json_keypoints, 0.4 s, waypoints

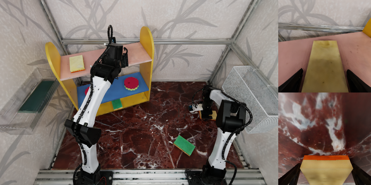R 399 -413 16, -2 -17 -99, 99 -13 0, 93. L 513 190 426, 92 14 -37, 14 -99 -1, 86. Camera -116 60 879, 64 0 -77, 0 -100 0
{"right": {"points": [402.5, -392.6, 134.3, 343.4, -405.6, 16.2, 455.6, -420.3, 15.9]}, "left": {"points": [402.9, 173.5, 469.9, 520.9, 137.4, 425.4, 506.0, 242.3, 426.8]}}

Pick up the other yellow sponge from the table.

{"right": {"points": [402.7, -392.0, 134.3, 363.3, -407.7, 16.1, 436.3, -417.2, 16.0]}, "left": {"points": [398.7, 173.4, 472.1, 516.6, 136.8, 427.4, 501.8, 242.1, 428.7]}}
